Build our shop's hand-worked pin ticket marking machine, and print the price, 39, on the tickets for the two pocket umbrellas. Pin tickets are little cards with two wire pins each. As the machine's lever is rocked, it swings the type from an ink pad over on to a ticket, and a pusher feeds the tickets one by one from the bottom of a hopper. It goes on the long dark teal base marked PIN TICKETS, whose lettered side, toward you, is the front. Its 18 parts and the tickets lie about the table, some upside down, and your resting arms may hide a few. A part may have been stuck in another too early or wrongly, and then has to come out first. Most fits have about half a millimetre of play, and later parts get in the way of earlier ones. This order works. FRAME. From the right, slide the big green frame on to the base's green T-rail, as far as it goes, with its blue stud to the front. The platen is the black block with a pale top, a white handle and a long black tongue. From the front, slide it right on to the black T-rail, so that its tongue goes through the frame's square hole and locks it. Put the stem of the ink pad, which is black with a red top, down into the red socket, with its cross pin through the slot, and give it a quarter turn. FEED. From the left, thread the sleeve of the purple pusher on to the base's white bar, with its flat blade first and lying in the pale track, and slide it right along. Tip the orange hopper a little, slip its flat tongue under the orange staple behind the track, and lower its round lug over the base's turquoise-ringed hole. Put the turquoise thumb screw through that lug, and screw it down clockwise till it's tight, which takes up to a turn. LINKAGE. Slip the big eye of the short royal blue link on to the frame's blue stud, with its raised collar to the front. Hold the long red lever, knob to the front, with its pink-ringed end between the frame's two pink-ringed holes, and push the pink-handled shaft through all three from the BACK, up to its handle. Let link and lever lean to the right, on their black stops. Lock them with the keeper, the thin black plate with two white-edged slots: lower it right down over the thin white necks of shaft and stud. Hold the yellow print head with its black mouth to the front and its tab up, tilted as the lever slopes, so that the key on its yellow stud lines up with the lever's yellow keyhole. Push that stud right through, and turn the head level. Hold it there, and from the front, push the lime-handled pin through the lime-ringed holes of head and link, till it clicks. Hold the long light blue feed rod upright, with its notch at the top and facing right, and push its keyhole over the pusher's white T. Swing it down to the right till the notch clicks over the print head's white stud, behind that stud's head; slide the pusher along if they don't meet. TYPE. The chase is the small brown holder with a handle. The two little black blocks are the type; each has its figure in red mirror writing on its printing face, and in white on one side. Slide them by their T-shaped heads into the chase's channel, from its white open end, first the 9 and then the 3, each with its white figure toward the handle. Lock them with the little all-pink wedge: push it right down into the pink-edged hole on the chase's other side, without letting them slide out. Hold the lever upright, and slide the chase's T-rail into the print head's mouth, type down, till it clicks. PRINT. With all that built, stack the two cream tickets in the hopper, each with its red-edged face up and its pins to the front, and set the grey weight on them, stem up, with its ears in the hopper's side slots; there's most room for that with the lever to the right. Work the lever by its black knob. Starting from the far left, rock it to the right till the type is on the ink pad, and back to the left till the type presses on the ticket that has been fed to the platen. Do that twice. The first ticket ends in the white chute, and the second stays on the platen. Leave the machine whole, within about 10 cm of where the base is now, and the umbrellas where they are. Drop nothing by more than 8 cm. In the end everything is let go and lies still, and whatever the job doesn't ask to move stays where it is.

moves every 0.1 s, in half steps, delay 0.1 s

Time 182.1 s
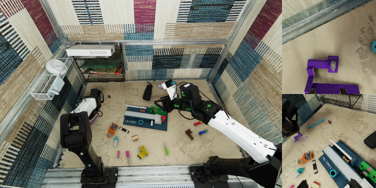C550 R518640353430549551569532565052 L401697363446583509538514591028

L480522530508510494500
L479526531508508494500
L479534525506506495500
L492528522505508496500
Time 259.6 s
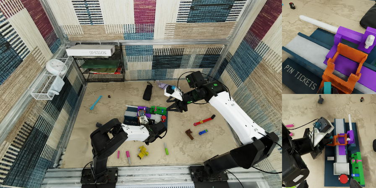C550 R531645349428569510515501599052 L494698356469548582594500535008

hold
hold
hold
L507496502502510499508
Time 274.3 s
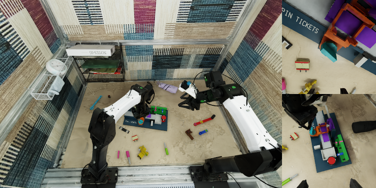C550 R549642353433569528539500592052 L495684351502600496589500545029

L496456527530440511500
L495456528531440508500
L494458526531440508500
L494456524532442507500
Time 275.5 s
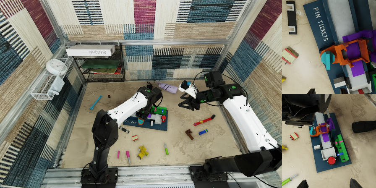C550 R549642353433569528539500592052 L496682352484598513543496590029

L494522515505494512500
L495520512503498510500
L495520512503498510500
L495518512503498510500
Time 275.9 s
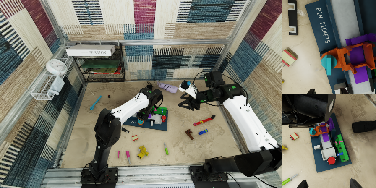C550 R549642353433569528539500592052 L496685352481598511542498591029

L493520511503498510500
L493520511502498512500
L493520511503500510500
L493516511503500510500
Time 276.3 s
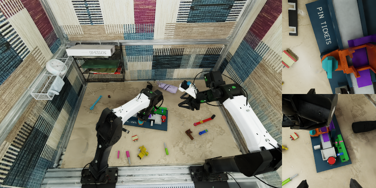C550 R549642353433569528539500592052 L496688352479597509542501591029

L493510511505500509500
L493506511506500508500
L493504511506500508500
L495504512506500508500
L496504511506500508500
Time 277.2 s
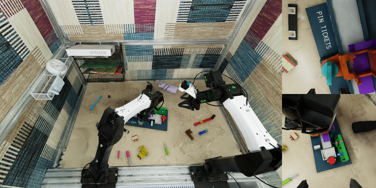C550 R549642353433569528539500592052 L495689353475596510542501591029

L503500503
L504500502
L504500502
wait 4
L505512503503502497500
L508524506506504495500
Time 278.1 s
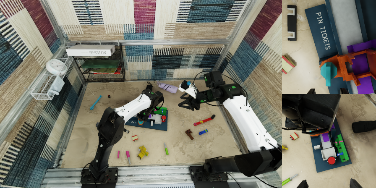C550 R549642353433569528539500592052 L495689354476596511542500591029

L504536505505504496500
L497538503503504497500
L498522504505504496500
L495518504
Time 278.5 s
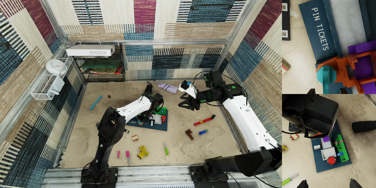C550 R549642353433569528539500592052 L496695354476596512542499591029

L493512504
L491510502502502499500
L490508503
L490508501
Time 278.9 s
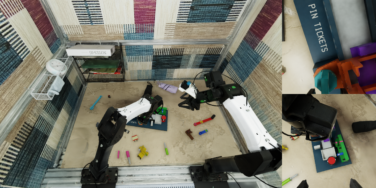C550 R549642353433569528539500592052 L496698354477597513542498591029

L487512498498504501500
L487508498
L489502499
L489500499
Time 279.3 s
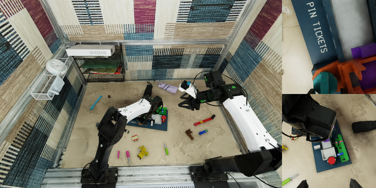C550 R549642353433569528539500592052 L496700354477597513543498590029

L487500498
L487498498
L487498498498502501495
L489496499501500502495
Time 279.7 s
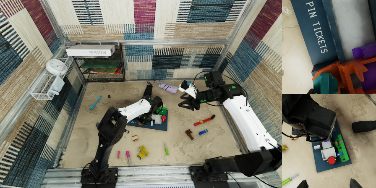C550 R549642353433569528539500592052 L495701353477596513544499590028

L493492501500500500490
L494492502502500499490
L494492502500500500490
L497494500500500500493
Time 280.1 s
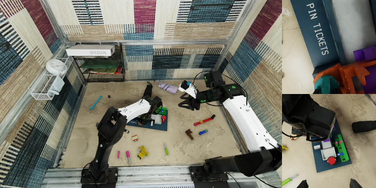C550 R549642353433569528539500592052 L494701354477596513544499590014

L499494498
L500494497
L500494497
L500496497
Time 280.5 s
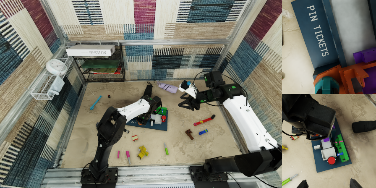C550 R549642353433569528539500592052 L494700354477597513544498590010

hold
hold
hold
hold
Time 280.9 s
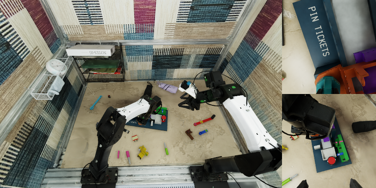C550 R549642353433569528539500592052 L494700354477596513544499590010

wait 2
L503500500500500500495
L501500502500500500495
L501500502500498500495
L501500502500498500495
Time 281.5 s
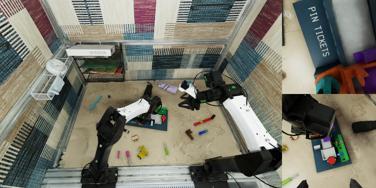C550 R549642353433569528539500592052 L494700354477596513544499590008

L503500500500500500495
L501500502500500500505
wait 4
L501500502500508500508
L503498503500518500500
L503498503498526501500
L501500504500530500500
L501500504500532500500
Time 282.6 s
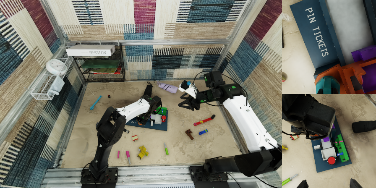C550 R549642353433569528539500592052 L494700354477596513551501586008

L501500504502532499500
L501500504502532499500
L500500506502532499500
L501500504502534499500
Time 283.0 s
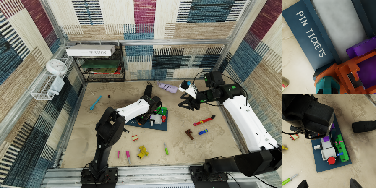C550 R549642353433569528539500592052 L494700354479597515563502578008

L501500504503534497500
L503500503503534497500
L503500503503532497500
L503500503503532497500
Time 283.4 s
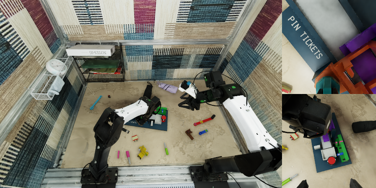C550 R549642353433569528539500592052 L494700354481597518574502567008

L503500503503534497500
L503500503503534497500
L503500503503534497500
L503500503502532496500
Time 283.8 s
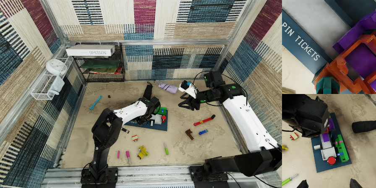C550 R549642353433569528539500592052 L494700355483596520583502556008

L503500503502532496500
L503500503502532496500
L503500503503532495500
L503500503502532493500
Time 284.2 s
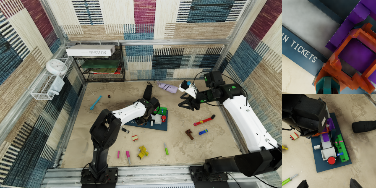C550 R549642353433569528539500592052 L494700355486596523590503543008

L503500503500532494500
L504500505500532494500
L504500505500532494500
L503500503502532493500
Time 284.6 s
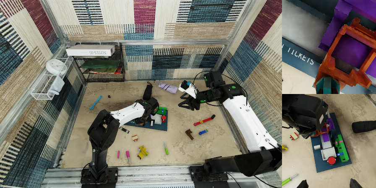C550 R549642353433569528539500592052 L494700355489596524596503529008

L504500505502532493500
L504500505502532493500
L504500505500532494500
L503500503500532494500
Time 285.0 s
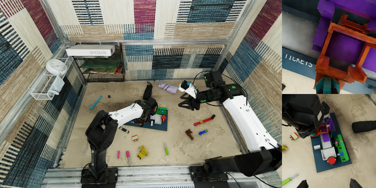C550 R549642353433569528539500592052 L494700355493597525599503515008

L504500502502532493500
L504500502502532493500
L504500502502532493500
L504500502502532493500
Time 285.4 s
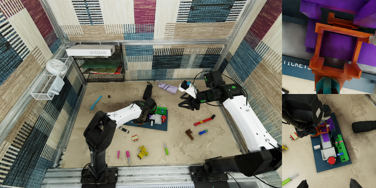C550 R549642353433569528539500592052 L494700355497597525600503500008

L504500502500532494500
L504500502500532494500
L504500502500532494500
L504500502502534493500
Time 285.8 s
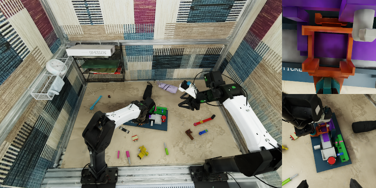C550 R549642353433569528539500592052 L495700355500597525599503486008

L503500500501534492500
L504500499501534492500
L506500500502532493500
L506500500502532493500
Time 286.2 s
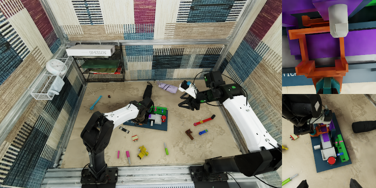C550 R549642353433569528539500592052 L495700355504597524596503472008

L506500500502532493500
L506500500501534492500
L504500499501534492500
L504500499501534492500
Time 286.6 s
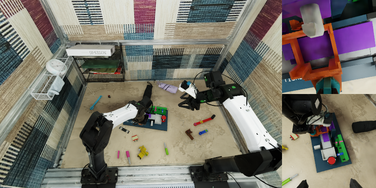C550 R549642353433569528539500592052 L495700355508597523591503458008

L506500498502534493500
L506500498502534493500
L506500498502532493500
L504500499501532492500
